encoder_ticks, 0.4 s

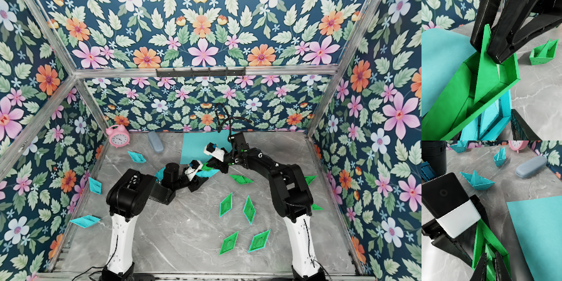R joints 23 130 97 -16 -47 -41, 460 21 103, 12 85 -52, 99 -15 -1, 9. L joints -19 129 56 49 35 14, 446 49 30, 51 -79 -35, -84 -55 1, 49. Camera -85 -24 910, 65 4 -76, 2 -100 -3
2312,3530,3147,1867,1514,1587,9,1829,3518,2680,2607,2450,2208,49

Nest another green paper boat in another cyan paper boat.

2315,3555,3116,1925,1499,1577,8,1829,3518,2680,2607,2450,2208,48
